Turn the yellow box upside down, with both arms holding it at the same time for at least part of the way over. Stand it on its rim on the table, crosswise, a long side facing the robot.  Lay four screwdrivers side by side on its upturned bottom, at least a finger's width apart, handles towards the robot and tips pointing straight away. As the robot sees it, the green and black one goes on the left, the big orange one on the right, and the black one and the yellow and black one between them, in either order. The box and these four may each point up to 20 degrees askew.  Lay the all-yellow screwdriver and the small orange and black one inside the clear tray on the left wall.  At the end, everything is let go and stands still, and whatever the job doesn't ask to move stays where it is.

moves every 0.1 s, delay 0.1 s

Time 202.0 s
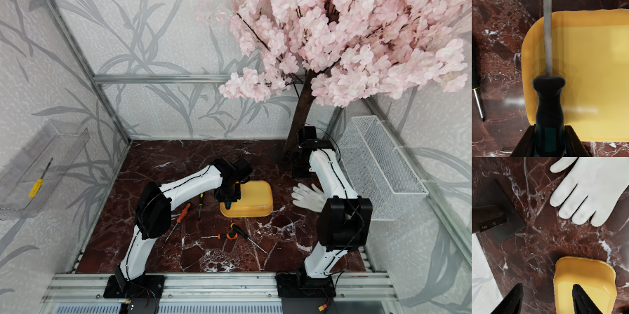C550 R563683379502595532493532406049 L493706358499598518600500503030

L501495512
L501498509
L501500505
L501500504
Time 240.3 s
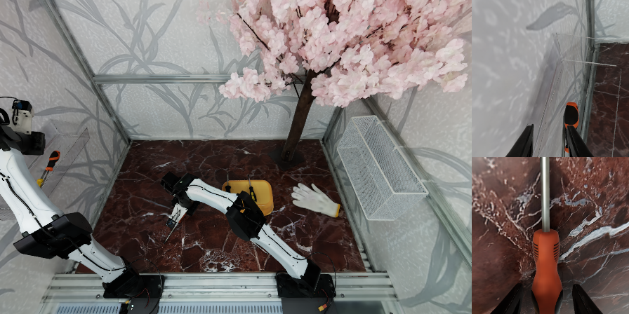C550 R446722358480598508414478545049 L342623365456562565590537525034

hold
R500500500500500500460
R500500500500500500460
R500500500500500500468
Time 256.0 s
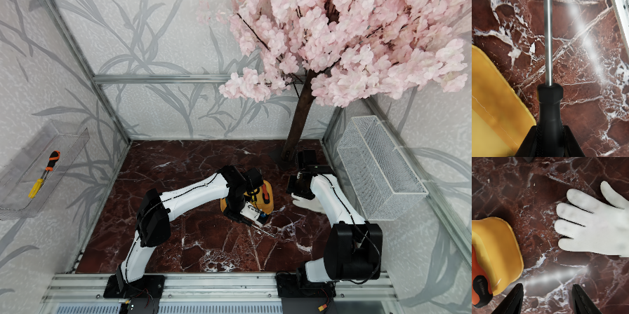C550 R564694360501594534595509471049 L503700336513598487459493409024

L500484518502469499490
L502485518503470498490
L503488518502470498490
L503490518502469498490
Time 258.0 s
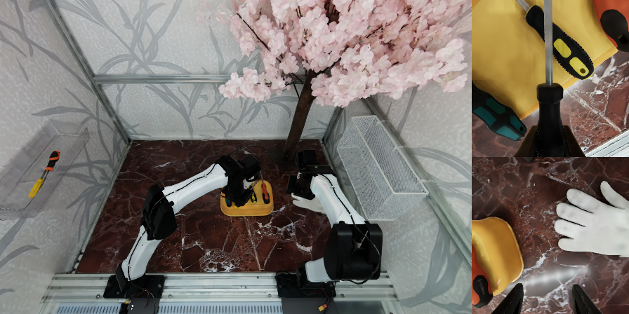C550 R564694360501594534595509471049 L505699351515599507584491447024

L505491524504469494490
L505491525504469494490
L505491525505469494490
L504492525504468494490
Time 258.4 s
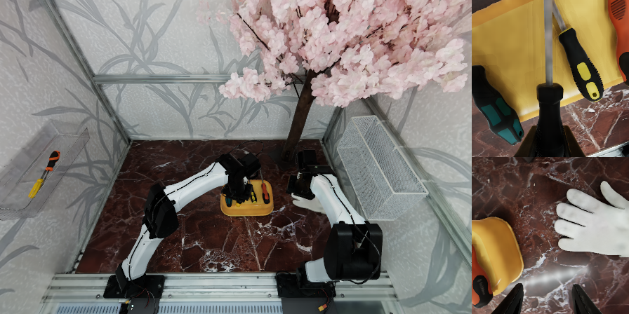C550 R564694360501594534595509471049 L506700355515598511595488473024

L504497524505470494490
L504502524505471494490
L503501520505480495490
L502505516504486497490
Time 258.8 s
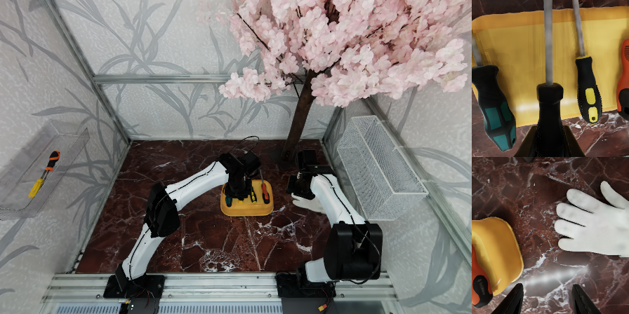C550 R564694360501594534595509471049 L508701359516598515599485498024

L501507513504492498490
L500509512504494499490
L499509512504496499490
L501504512505496498490
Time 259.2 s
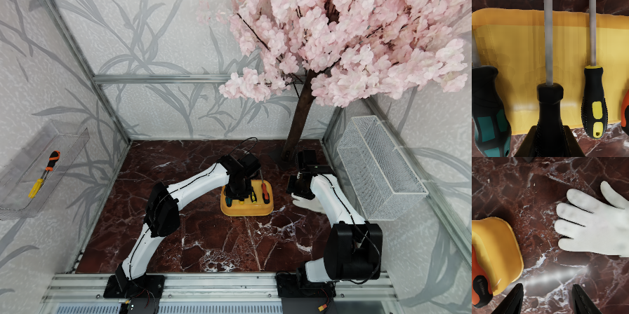C550 R564694360501594534595509471049 L508704359515598515599484504024

L501502513505497498490
L501501512505498498490
L501500512505498498490
L500499511505498499490
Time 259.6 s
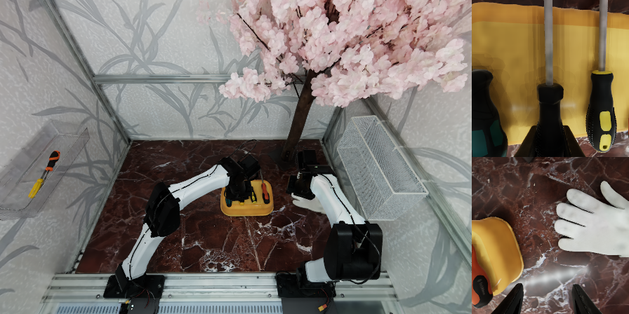C550 R564694360501594534595509471049 L508707360515598516599484505024

L500497511505498499490
L500497510505499499490
L499497510505499499490
L499497510505499499490
L499497509504499499490
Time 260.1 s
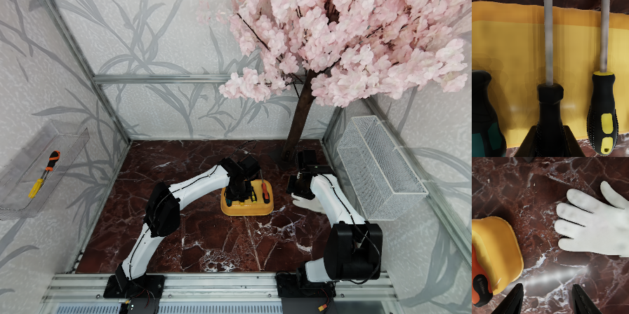C550 R564694360501594534595509471049 L508707360516597517598483505024

L499496508504499500490
L498496507503499500490
L498496507503499500490
L498496505
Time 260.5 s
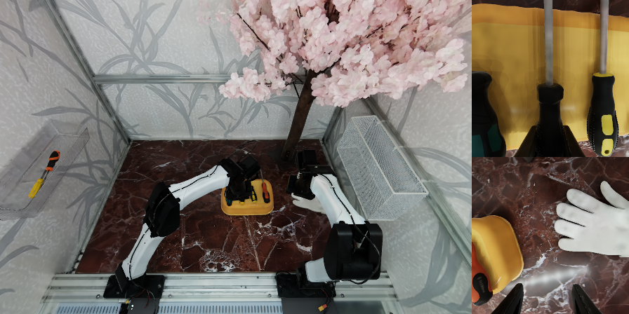C550 R564694360501594534595509471049 L508707361516597518598483505024

L499496503
L501496501
L501496499
L502496499
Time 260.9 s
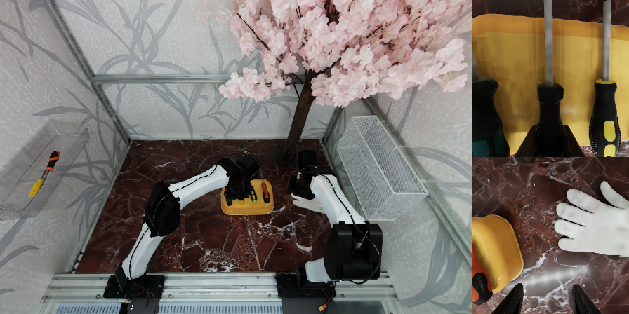C550 R564694360501594534595509471049 L508708363515597520598484506024

L502496499
L502496499
L502496499
L502496499
L502496499
L502496499
L501496499
L501498499
hold
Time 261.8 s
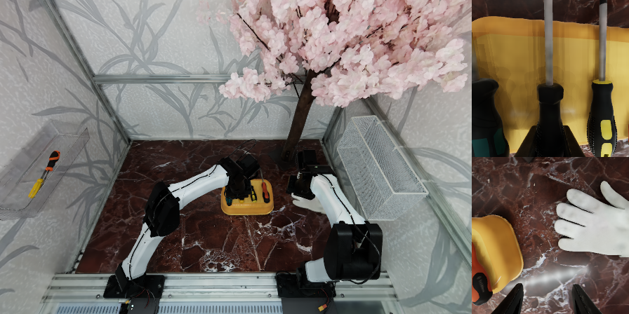C550 R564694360501594534595509471049 L508707363515597520598483506024

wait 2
L500499500500500499514
L500499500500500499513
L500499500500500499512
hold
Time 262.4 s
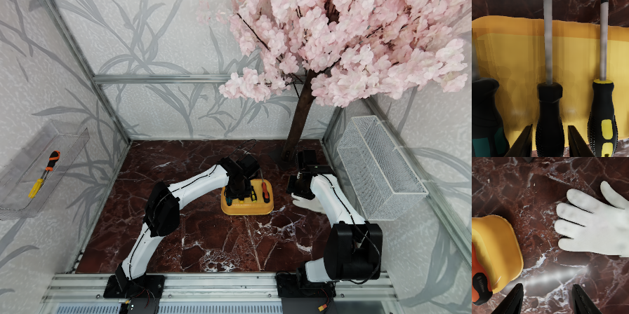C550 R564694360501594534595509471049 L508707363515597520598483506036

hold
hold
L501476500
L501453500501500499500
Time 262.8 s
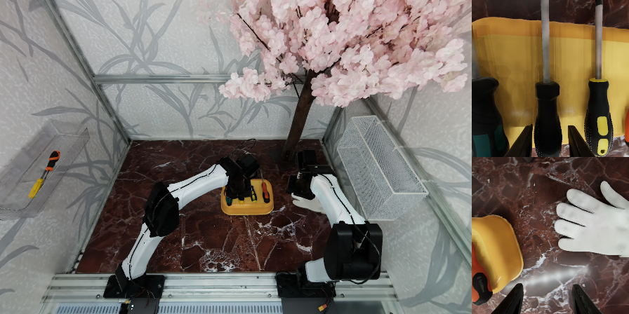C550 R564694360501594534595509471049 L508705363516597520598482506036

L501444500502500498500
L495456496
L488488491495500506500
L488506491494500507500
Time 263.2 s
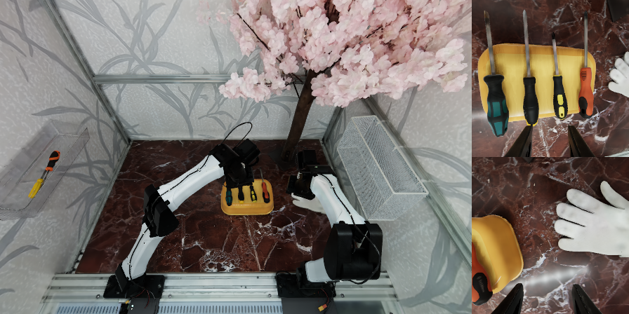C550 R564694360501594534595509471049 L510682365525593528596473504036

L491521493494500508500
L494525495494500507500
L496522497495500506500
L497521498496500505500
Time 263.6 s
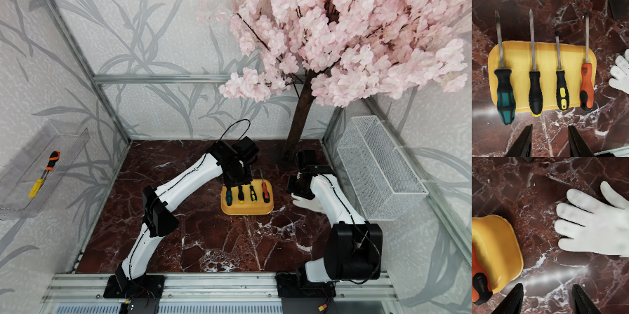C550 R564694360501594534595509471049 L509683363523594526597475505036

L498520498496500505500
L499517499497500504500
L500510500498500502500
L500502501
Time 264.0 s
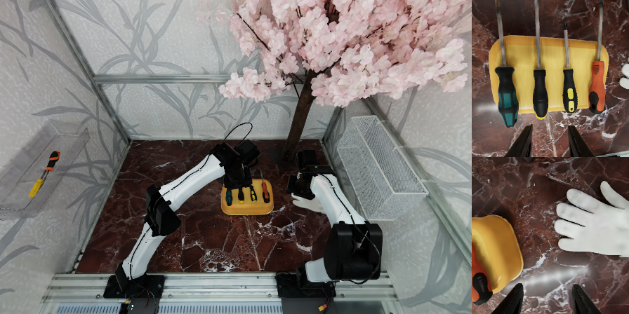C550 R564694360501594534595509471049 L508688363518596522598480506036

L500497501
L501496500
L501496500
L501496500
L501496501
L501496500
L501497500
L501497501
L500497501
L500497501
L500498500
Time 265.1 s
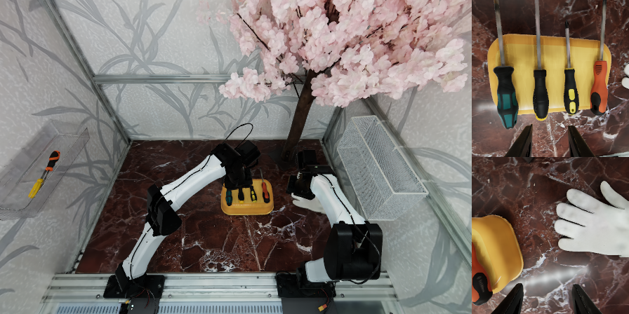C550 R564694360501594534595509471049 L508688363518596522598480506036

hold
hold
L500498500
hold
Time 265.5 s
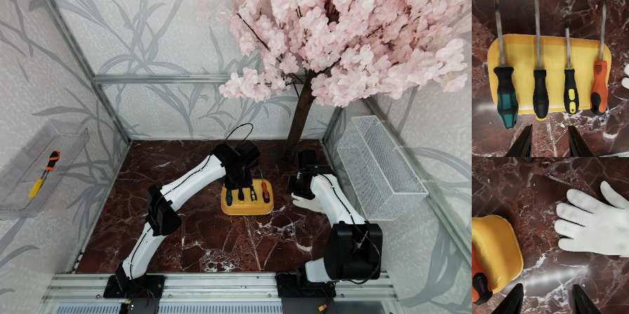C550 R564694360501594534595509471049 L508688363518596522598480506036

hold
hold
hold
hold
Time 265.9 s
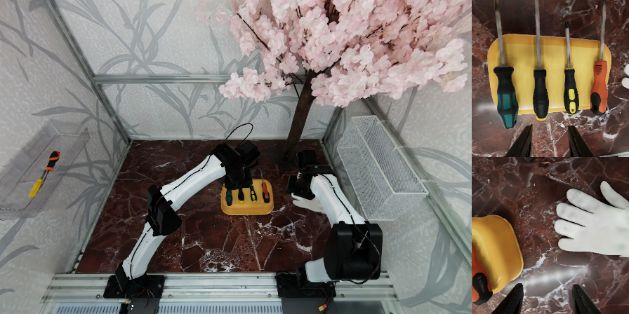C550 R564694360501594534595509471049 L508688363518596522598480506036

done
